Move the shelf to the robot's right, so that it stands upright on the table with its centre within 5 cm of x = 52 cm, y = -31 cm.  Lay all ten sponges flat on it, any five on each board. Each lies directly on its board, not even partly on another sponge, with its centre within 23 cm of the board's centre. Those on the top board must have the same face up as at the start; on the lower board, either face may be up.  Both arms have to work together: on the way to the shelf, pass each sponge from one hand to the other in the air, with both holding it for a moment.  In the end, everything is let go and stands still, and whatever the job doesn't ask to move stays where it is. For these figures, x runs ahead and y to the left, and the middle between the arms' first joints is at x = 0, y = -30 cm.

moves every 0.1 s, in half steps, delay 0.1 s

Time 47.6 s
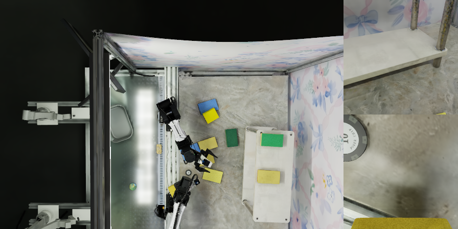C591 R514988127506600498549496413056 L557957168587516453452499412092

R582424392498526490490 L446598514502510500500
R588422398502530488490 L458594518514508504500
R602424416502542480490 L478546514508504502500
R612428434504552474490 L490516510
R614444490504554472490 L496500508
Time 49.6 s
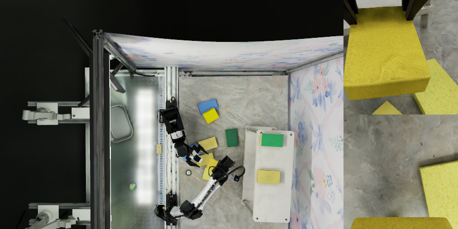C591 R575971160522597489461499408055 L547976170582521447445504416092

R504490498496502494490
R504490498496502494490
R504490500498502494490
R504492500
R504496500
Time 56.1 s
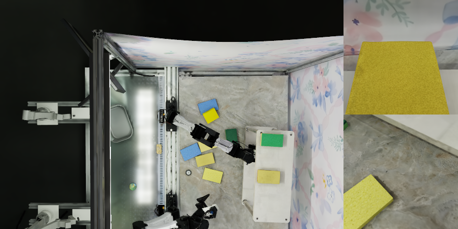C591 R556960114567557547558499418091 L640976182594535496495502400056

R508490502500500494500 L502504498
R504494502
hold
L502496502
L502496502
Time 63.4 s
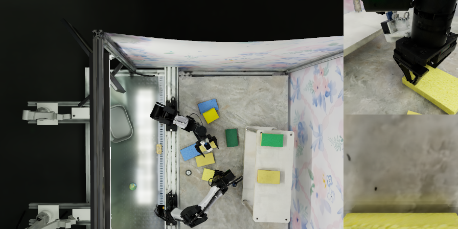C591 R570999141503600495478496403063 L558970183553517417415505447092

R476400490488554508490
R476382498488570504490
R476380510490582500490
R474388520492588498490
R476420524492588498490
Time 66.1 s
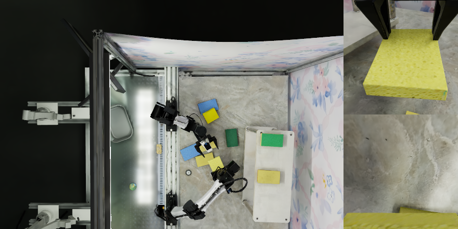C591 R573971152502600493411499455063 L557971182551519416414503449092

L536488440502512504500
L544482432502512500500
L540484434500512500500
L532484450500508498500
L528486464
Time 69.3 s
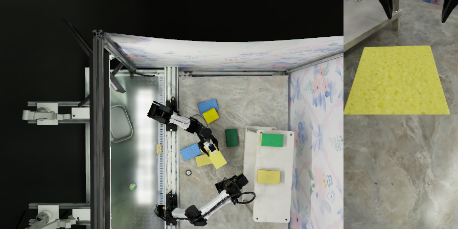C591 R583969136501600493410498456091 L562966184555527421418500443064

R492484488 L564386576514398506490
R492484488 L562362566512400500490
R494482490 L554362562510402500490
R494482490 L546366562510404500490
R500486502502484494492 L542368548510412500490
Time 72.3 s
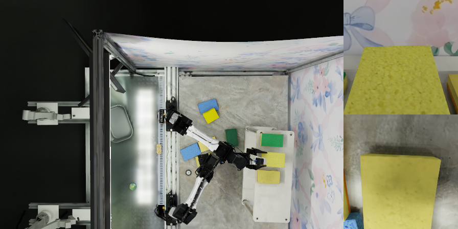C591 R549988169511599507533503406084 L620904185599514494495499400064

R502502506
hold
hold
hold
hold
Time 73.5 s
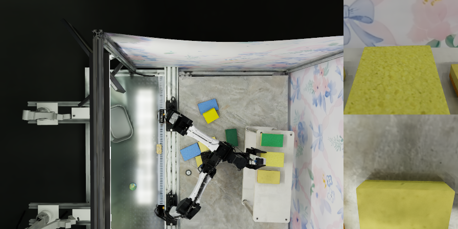C591 R554995172509600505530502405084 L620909185598517495495501400064

R520532504494504504500 L490518500
R514524500 L490516500502502504529
R514516502 L490514500502502504529
R514506500 L490508500500500502524
R514502500 L490508500
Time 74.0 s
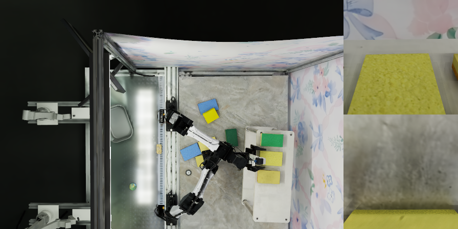C591 R556999172506600501529499404084 L620911185598518495494502400091

R512500498500502500460 L490506500
R510498496498502500460 L490508500
R506496492496502502460 L490506500
R504494488496502502460 L492500502
R502484482494504504460 L494498504
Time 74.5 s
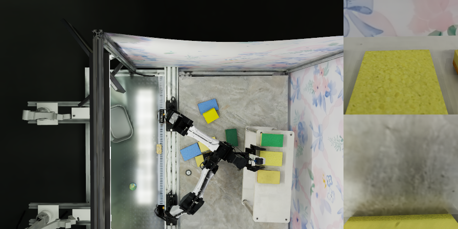C591 R556999173506600501529499404057 L620912185598519495494502400091

R500476476492506504460 L496498504
R506454466490518500490 L488498506500498502500
R516434460490528494490 L480498510502496504500
R530416442492546486490 L458490506500502502500
R540400428492560478490 L442482496498508498500
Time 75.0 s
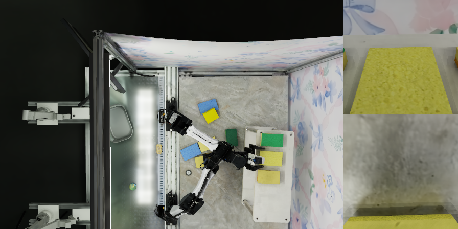C591 R556999169504600496522495403057 L618912186598520495495502400091

R544396412494572474490 L424486498496522494500
R544402402494578472490 L418490502496532490500
R540412396492582474490 L418518520496540490500
R534420390490582476490 L422534530498544486500
R530424388488582480490 L426556528498540488500
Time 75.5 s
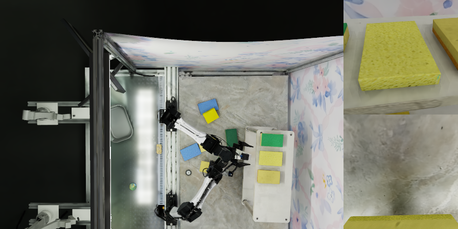C591 R565985157514599490479494403057 L601915190596519481481501402091

R528422390490580480490 L426566512500540486500
R528422404492572480490 L420570478498542486500
R528424418496564480490 L418576462498542486500
R524436444500542482490 L416574448496542486500
R522448464502524486490 L414570440496544486500
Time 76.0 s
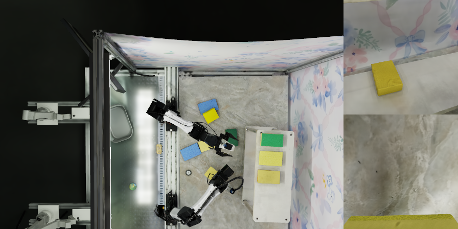C591 R573976141516597481436495423057 L582939194590519461460501408091

R514458476500512490490 L416564442494540484500
R510464480500506492490 L420558450492534482500
R506468480498504492490 L430548448488526480500
R504470480498504494490 L440538444486518478500
R504470480498504494490 L450530420484516482500
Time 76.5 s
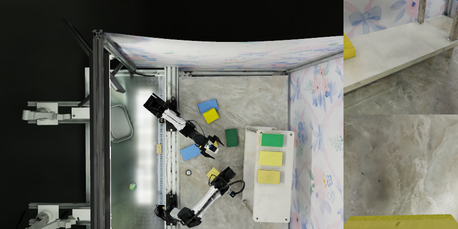C591 R574974140517597482433498426057 L565957185580518443442501419091

R504470480496504494490 L460530404486512488500
R504472482496502494490 L464530394490512492500
R504478488 L466532394494514496500
R502490492 L474530416498514500500
R502498496 L480522430500514502500
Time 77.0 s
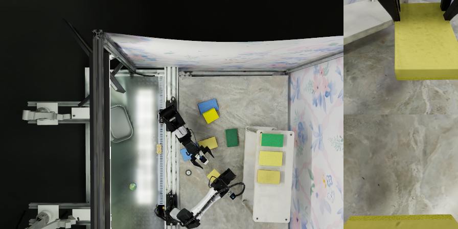C591 R575970138519596481432499427057 L552975165569523431429504430091

L494502456496508500500
L502494472
L506490482
L506488482
L506490482
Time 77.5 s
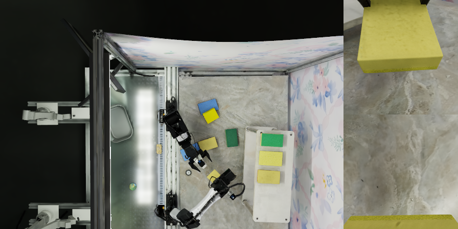C591 R575970137519596480432498427057 L550978161566525429426504433091

L506490484
L504492486
L502494492
L500498496
hold
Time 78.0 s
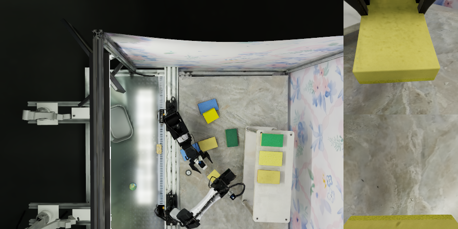C591 R575970137519596480432498427057 L551976159566523428426503433091

hold
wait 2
L506498492
L514494484500498498500
L532486466496496498500
L544484458496494498500
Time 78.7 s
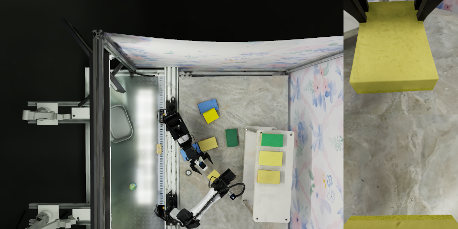C591 R575970137519596480432498427057 L553975155566521428426502433091

L552482454496492496500
L554482458496492496500
L546492474498492498500
L538498486500492498500
L522504498502494500491
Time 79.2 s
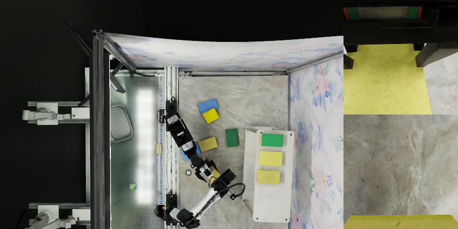C591 R575970137519596480432498427057 L560971146568516428427501431091

L514504504502496500491
L512504510502496500495
L510504510
L510504510
L508504508
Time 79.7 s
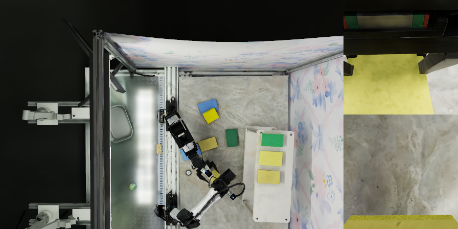C591 R575970137519596480432498427057 L562971145568516429428501431083

L508504508502496500460
L504504506502498500460
L502504502502498500460
L500504502502500500460
L500504502502500500460
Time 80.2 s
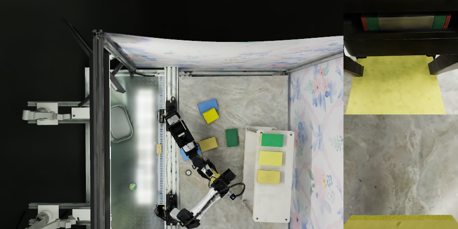C591 R574970137519596479432497426057 L563971146569516430429501430057

L500504502502500500460
L500504500
L500504502
R500500500502502500536 L498504500
R500500500502502500536
R500500500502502500529
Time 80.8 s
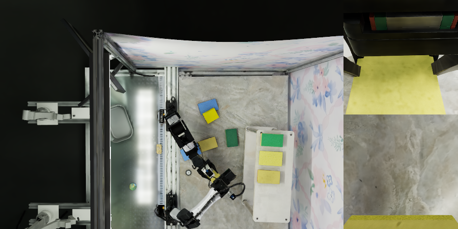C591 R574970137519596480432498427076 L563971146569516430429501430057

hold
hold
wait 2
R504494492498494502500
R512486482496488502500
R540468472496480492500 L494506512502498502490
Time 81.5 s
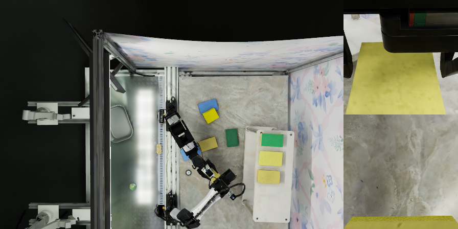C591 R575970136519596480432498427091 L563972146570517430429502430057

R566450468498474482500 L490510524502494502490
R564440470498460466500 L492522548510488508490
R556430474498446452500 L498524568514482512490
R520432482498432446500 L530500580512474514490
R502440490498424444500 L558484586512466516490
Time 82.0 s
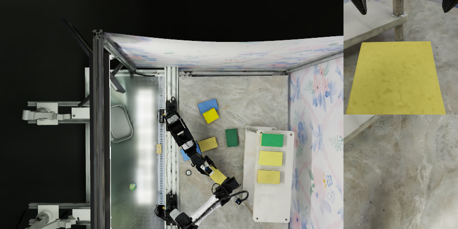C591 R581964130535593486449506414091 L562976154573525436433505426057

R488452500498418446500 L596464590508456516490
R484460506498414446500 L612446582506452514490
R480462510498410446500 L618432578498450510490
R476460514500408446500 L616432580494452506490
R472458516500404444500 L608456594492452506490
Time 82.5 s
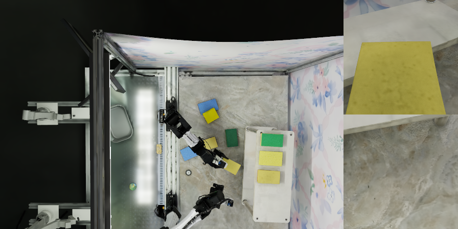C591 R571962125556583506493512401091 L582967169586531459456505410057

R466458520502402442500 L602472602492452504490
R460460520502402440500 L598496608492452504490
R454460520504402440500 L596514612492454504490
R460462510502414444500 L596516604492458498490
R466468502502426448500 L600508596488462492490
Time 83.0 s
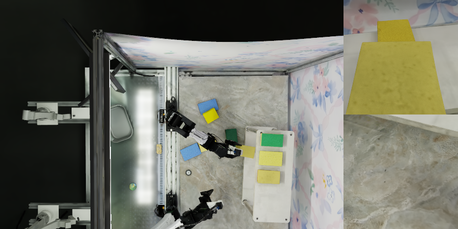C591 R559961120564567537543508410091 L602966190593534488486503401057

R486478488498458460500 L596500566486472486490
R502488476496484472500 L594492546484480480490
R508484490496492480500 L568496524488488484490
R508482502498492482500 L548502510490494490490
R506482510500490484500 L526492502492498492490
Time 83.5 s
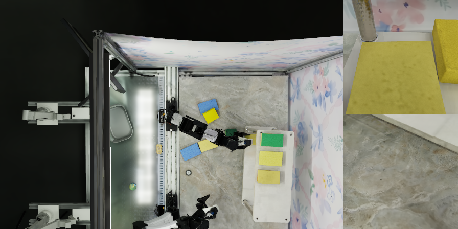C591 R556961113567559545555500417091 L617975203594534503502503400057

R506482512502492486500 L520480496492500490490
R506484510502492486500 L516472496490500490490
R506484510502494486500 L516472496490500490490
R506484508502494488500 L514474498492500490490
R506486506502496490500 L514476498492500492490
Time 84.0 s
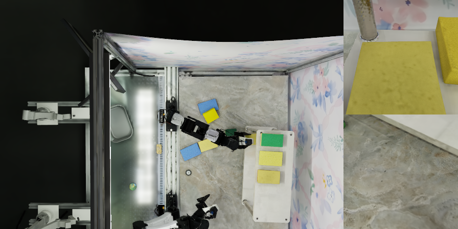C591 R557961114568557546557498418091 L619976204594533503503502400057

R504490504500498494500 L512480498492500492490
R502494502 L508486496494500496490
L502494496
hold
hold
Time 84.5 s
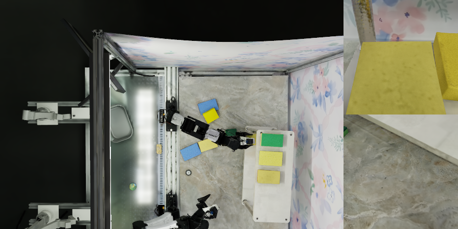C591 R557959114569555547558497419091 L620973203595530503503499400057

hold
hold
L500508500
L500514500
L500526500504500506490
L500534500504500508490
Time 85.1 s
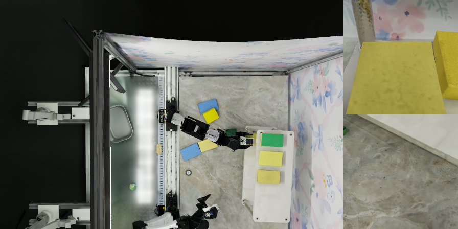C591 R557959114569555547558497418091 L620975203595531503503499400057

L500538500504500508490
L500540500504500508490
L500532500504500506490
L500520500
L502506500502500502518
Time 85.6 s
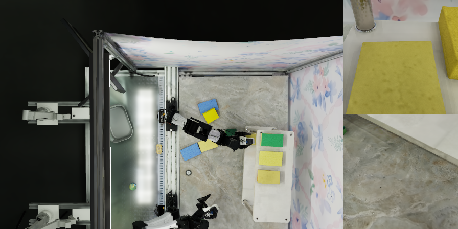C591 R557959114569555547558496418091 L620982203593535503503501400057

L502500500502500500518
L502500500502500500516
hold
hold
hold
hold
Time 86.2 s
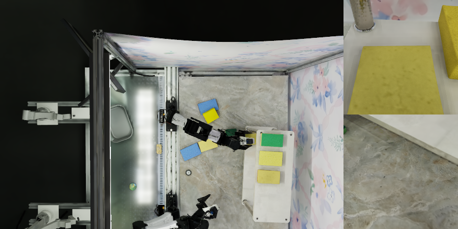C591 R557959114569555547558497418091 L620982203594535503503501400074

hold
L488506506502496504500
L476506512502494508500
L440512516502490516500
L404514522504486526500
L354518518500484542500
L324526508496482558500
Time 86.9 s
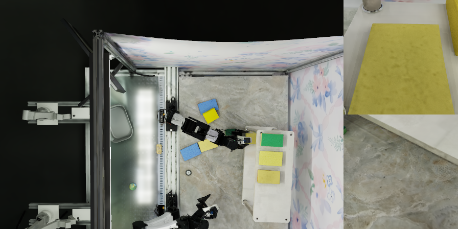C591 R557959114569555547558497418091 L610983204590544506506502400074

L298532500490482572519
L280540498486480584519
L274540496484478588510
L276534490482476590500
L286518482480476586500
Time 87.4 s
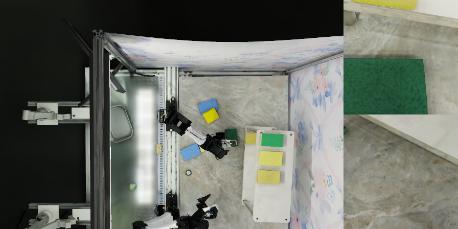C591 R557959114569555547558497418091 L576982195565576501511492401092

L290508480480476584500
L292504478480476582500
L296502476480478582500
L318502470478482572500
L338502464478484564500
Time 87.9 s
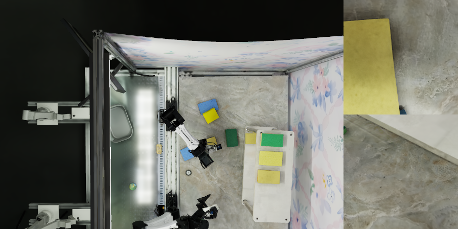C591 R557959114569555547558497418091 L546981184532594489522481404092

L384518470482490544500
L420534478488494528500
L452546512504496516500
L468552536516498510500
L478540538516500506500
